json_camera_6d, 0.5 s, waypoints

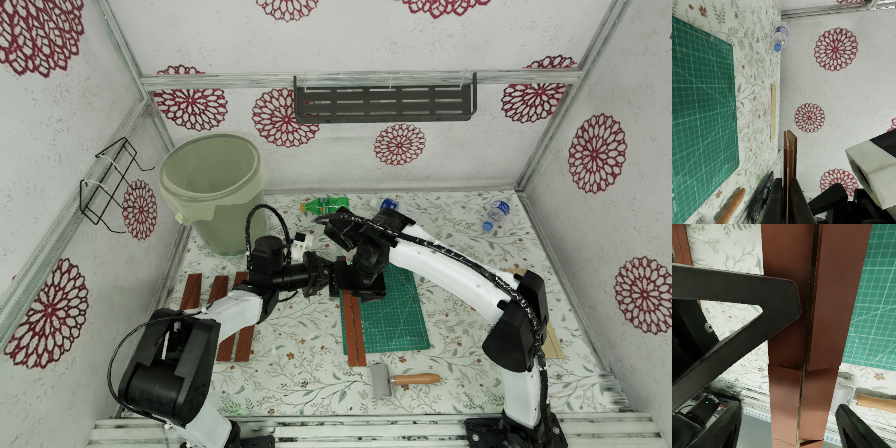R 28 161 770, -24 64 73, 97 10 23, 69. L 9 108 820, 92 -10 37, 22 -64 -73, 4. Camera 878, -2 -64 -77
{"right": {"position": [0.028, 0.161, 0.770], "rotation": [-0.072, -0.762, 0.644, 0.967, 0.104, 0.231], "gripper": 0.069}, "left": {"position": [0.009, 0.108, 0.820], "rotation": [-0.310, -0.761, 0.570, 0.223, -0.641, -0.734], "gripper": 0.004}}

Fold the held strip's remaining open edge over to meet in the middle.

{"right": {"position": [0.034, 0.163, 0.766], "rotation": [-0.074, -0.763, 0.642, 0.968, 0.100, 0.231], "gripper": 0.070}, "left": {"position": [0.008, 0.109, 0.823], "rotation": [-0.316, -0.764, 0.563, 0.237, -0.638, -0.733], "gripper": 0.000}}
